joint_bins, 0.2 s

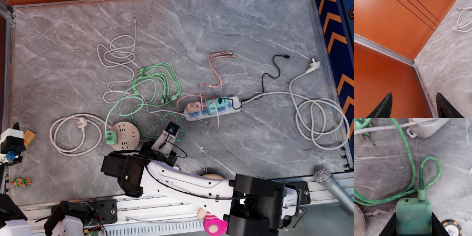R joints 73 124 95 -68 23 109, 177 40 49, 35 -23 -91, -57 -82 -1, 39. L joints 50 44 28 -5 50 73, 261 414 233, 97 -3 -22, -20 -55 -81, 59. Camera 139 5 768, 18 -2 -98, -9 -100 0

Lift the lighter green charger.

130 120 121 136 135 119 0 128 128 128 128 128 128 163
